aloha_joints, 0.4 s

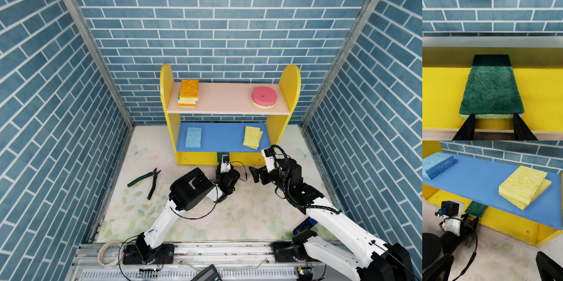R joints 24 57 35 -6 0 0, 310 -166 200, 81 35 -47, 40 -92 0, 93. L joints -51 137 67 46 -49 -19, 426 -25 26, 96 0 -27, 0 -100 1, 43. Camera -118 59 894, 63 -1 -77, -1 -100 0
[-0.882, 2.388, 1.172, 0.805, -0.847, -0.328, 0.46, 0.420, 0.989, 0.614, -0.110, 0.004, 0.003, 1.00]

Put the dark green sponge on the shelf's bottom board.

[-0.937, 2.270, 1.007, 0.792, -0.824, -0.350, 0.44, 0.420, 0.989, 0.614, -0.110, 0.004, 0.003, 1.00]
